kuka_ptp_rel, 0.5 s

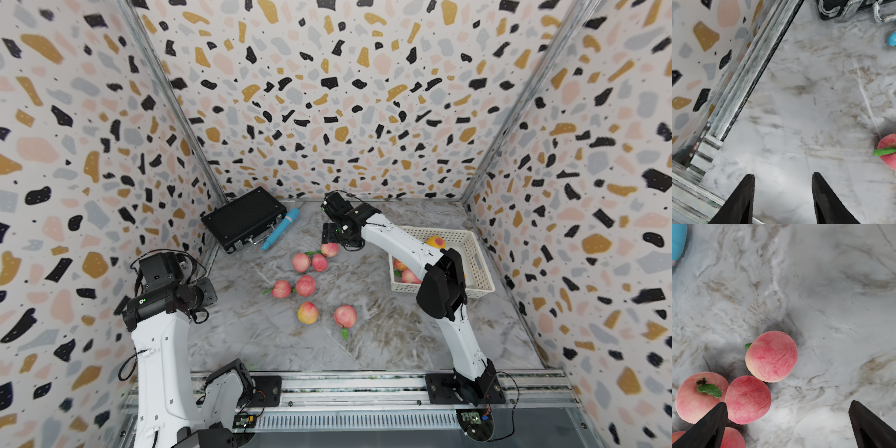R joints 42 132 126 -60 9 43, 424 38 130, 41 14 -90, -2 -99 -16, 88. L joints 30 55 53 -59 0 0, 199 421 175, 42 24 -87, 50 -86 1, 40. Camera -57 65 790, 64 -2 -77, -1 -100 2

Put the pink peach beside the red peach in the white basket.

R: PTP_REL {A1 0.81, A2 3.64, A3 4.51, A4 -0.78, A5 0.52, A6 0.69}
R: GRIP(87.8)
L: GRIP(40.1)
